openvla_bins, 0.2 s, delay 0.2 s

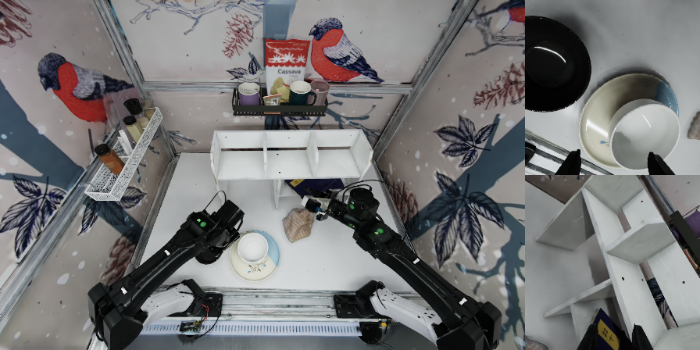R 148 65 716, -73 -38 57, 31 -93 -22, 24. L -126 235 751, 7 39 92, 73 -64 22, 49. Camera 889, 0 -63 -78

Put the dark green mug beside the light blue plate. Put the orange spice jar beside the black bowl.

136 86 124 116 121 166 76 101 94 114 143 107 135 162
